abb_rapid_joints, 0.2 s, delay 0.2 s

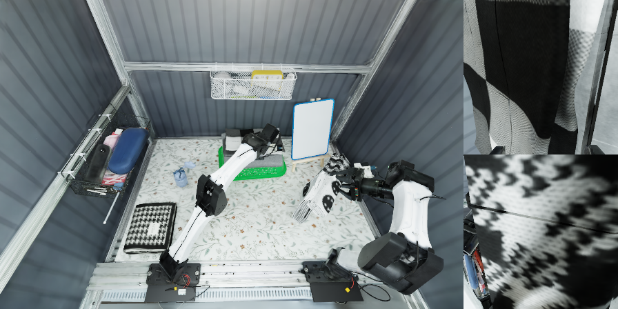R joints -36 72 72 -83 -59 9, 248 -304 271, 55 67 -50, -33 -37 -87, 50. L joints -43 142 151 -65 -29 54, 490 -31 184, 68 2 -73, -73 -4 -68, 49. Camera -131 90 864, 65 -1 -76, -1 -100 1
T_ROB_R: MoveAbsJ [-36.4,72.3,72.4,-83.4,-59.2,8.6], vmax, fine, tool0;
T_ROB_R: g_MoveTo 50.3;
T_ROB_L: MoveAbsJ [-42.6,142.4,151.2,-64.6,-28.7,54.3], vmax, fine, tool0;
T_ROB_L: g_MoveTo 49.0;

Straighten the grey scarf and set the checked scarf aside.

T_ROB_R: g_MoveTo 39.1;
T_ROB_L: MoveAbsJ [-41.5,144.1,145.7,-57.9,-29.9,55.1], vmax, fine, tool0;
T_ROB_L: g_MoveTo 40.7;
